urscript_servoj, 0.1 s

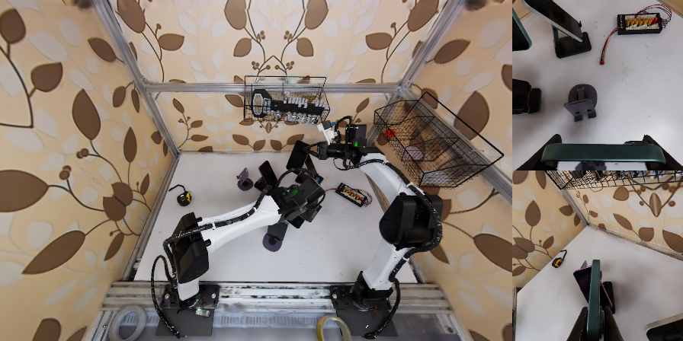R joints 2 110 98 -23 -53 1, 495 -147 272, 45 83 -34, 68 -56 -47, 11. L joints -62 108 97 -42 -13 -14, 276 -114 199, 49 -42 -77, -67 -75 -2, 71. Camera -58 64 798, 64 1 -77, 1 -100 0
servoj([0.0353, 1.9229, 1.7036, -0.4021, -0.9243, 0.0125]) # right
rq_move(224) # right
servoj([-1.0759, 1.8813, 1.6886, -0.7323, -0.2220, -0.2517]) # left
rq_move(62) # left

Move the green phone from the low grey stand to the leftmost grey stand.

rq_move(255) # right
servoj([-1.0264, 1.9422, 1.6595, -0.5660, -0.2927, -0.2905]) # left
rq_move(101) # left
